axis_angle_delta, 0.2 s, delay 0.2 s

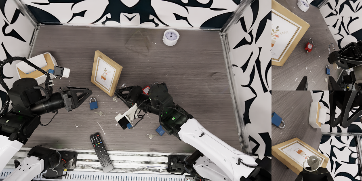R 254 12 201, 35 88 -32, 24 25 94, 31. L 251 133 224, 47 -80 -37, -43 -58 69, 32. Camera 66 -47 777, 34 0 -94, 3 -100 1

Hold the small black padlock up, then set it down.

right position: -0.7 -2.6 -5.1; rotation: -0.67 0.70 -0.26 24.6; gripper: 0.0
left position: -0.3 5.8 -3.1; rotation: 0.91 0.00 0.42 21.0; gripper: 3.2
